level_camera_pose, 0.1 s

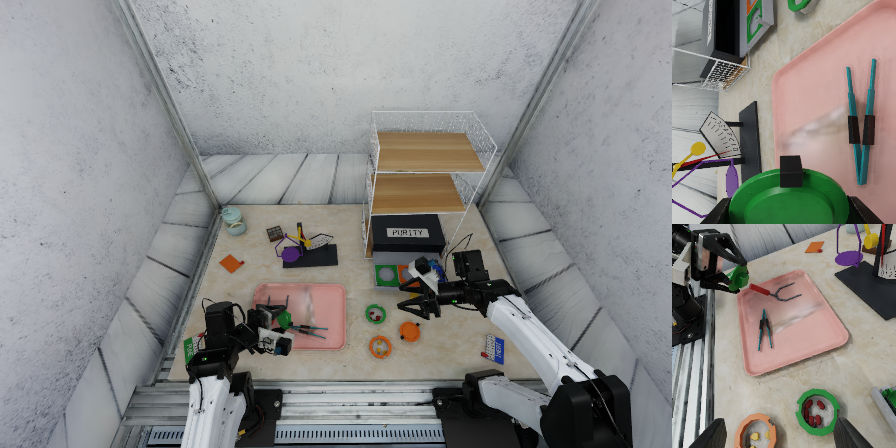R 177 696 351, -90 42 13, 26 27 93, 63. L -156 767 319, 63 50 59, -7 80 -60, 61. Camera 890, 0 75 66, 100 0 0
R544674338410542513526527593063 L461692330563550559493580440061

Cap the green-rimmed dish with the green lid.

R538673338405529508515521597062 L470684333580529552493592461055
